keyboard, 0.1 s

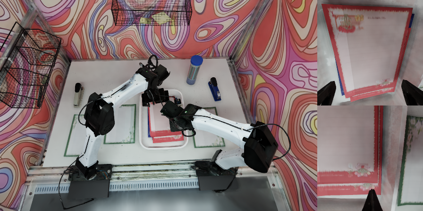R 110 795 331, 2 95 30, 99 -6 11, 0. L 3 787 449, 20 98 2, 97 -20 9, 90. Camera 900, 1 87 49, 100 -1 0

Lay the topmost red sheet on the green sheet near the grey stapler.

-
